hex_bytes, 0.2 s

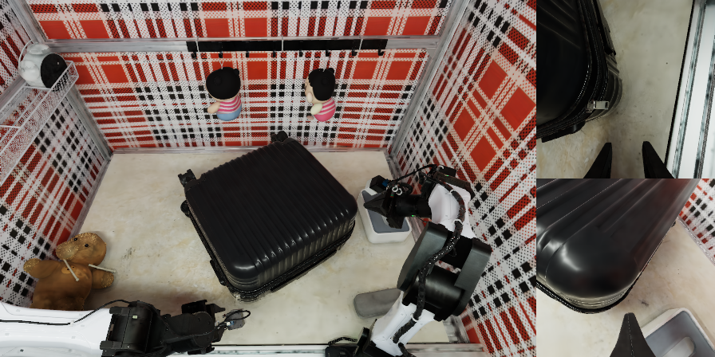R 276 699 477, -67 61 42, 40 -18 90, 0. L -115 761 201, 49 76 42, 22 36 -91, 27. Camera 885, 0 77 64, 100 1 0

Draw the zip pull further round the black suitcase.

7C170E7A47DE8448DFFFF80284784491188C6B5B38
